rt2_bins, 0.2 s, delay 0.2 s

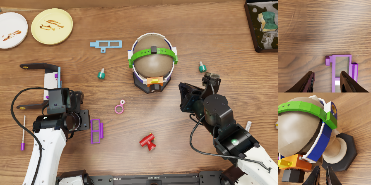R 295 -98 184, 82 38 -42, 9 -81 -58, 10. L 226 254 72, 27 -6 -96, 4 -100 8, 31. Camera 36 34 888, 33 1 -94, -3 -100 -3

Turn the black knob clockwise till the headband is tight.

0 134 128 123 126 128 135 255 127 128 128 128 128 128 167
